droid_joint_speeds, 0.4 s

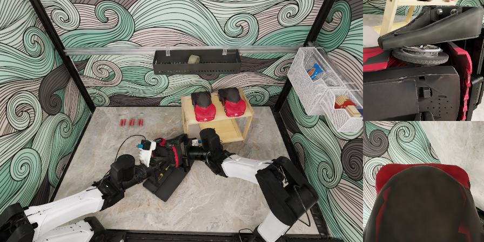R joints 35 95 47 28 -43 104, 293 38 185, 18 95 -25, -50 -13 -85, 89. L joints -40 62 23 23 10 -23, 253 52 191, 61 -74 -27, -62 -66 42, 3. Camera -128 -43 859, 66 5 -75, 3 -100 -4

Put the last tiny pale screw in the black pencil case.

[0.02, -0.02, -0.01, 0.00, 0.02, 0.01, 0.25, 0.02, -0.04, -0.04, 0.03, 0.02, 0.01, 1.00]
